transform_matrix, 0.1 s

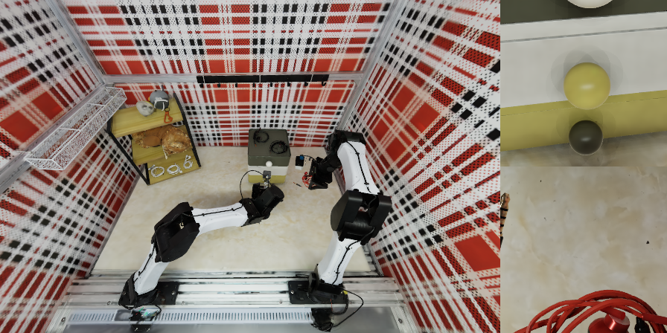R 372 -327 187, 7 29 -95, 96 -27 -2, 67. L 392 -139 120, 90 -16 -42, -17 -99 0, 55. Camera -51 -69 794, 64 0 -77, -1 -100 -1
right matrix: 0.260 0.963 0.067 0.372 0.918 -0.268 0.293 -0.327 0.300 -0.015 -0.954 0.187; gripper: 0.067
left matrix: 0.412 -0.171 0.895 0.392 -0.070 -0.985 -0.156 -0.139 0.909 0.002 -0.418 0.120; gripper: 0.055

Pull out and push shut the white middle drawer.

right matrix: 0.259 0.963 0.069 0.372 0.918 -0.268 0.292 -0.327 0.300 -0.012 -0.954 0.188; gripper: 0.027
left matrix: 0.426 -0.170 0.889 0.402 -0.091 -0.985 -0.146 -0.144 0.900 -0.019 -0.435 0.105; gripper: 0.056
